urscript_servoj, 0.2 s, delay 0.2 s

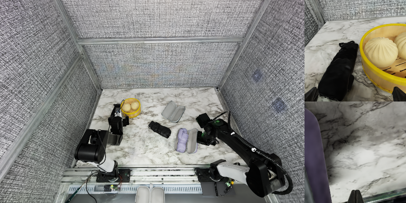R joints 19 67 46 -67 3 36, 169 -257 84, 5 -5 -100, -30 -95 3, 0. L joints -5 90 20 49 -17 2, 380 317 84, 91 20 -35, 16 -98 -14, 92. Camera -144 50 885, 64 2 -77, 0 -100 -2
servoj([0.3273, 1.1698, 0.7968, -1.1609, 0.0591, 0.6277]) # right
rq_move(255) # right
servoj([-0.0890, 1.5735, 0.3479, 0.8521, -0.2994, 0.0383]) # left
rq_move(0) # left

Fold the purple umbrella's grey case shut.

servoj([0.5915, 1.3860, 0.9503, -1.0642, 0.0730, 0.8906]) # right
